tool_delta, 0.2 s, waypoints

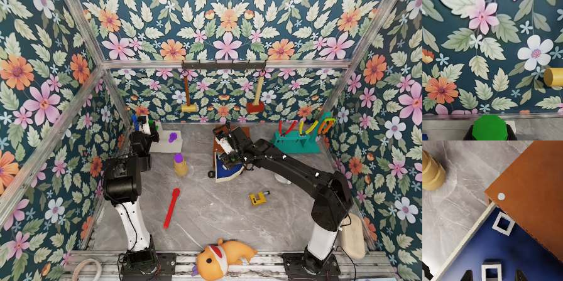R 60 716 488, -35 82 45, 79 0 62, 33. L -302 708 694, 5 1 100, 100 0 -5, 22. Camera 889, 0 77 64, 100 1 0

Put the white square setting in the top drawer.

R500500500500500500499 L494499502500500500478
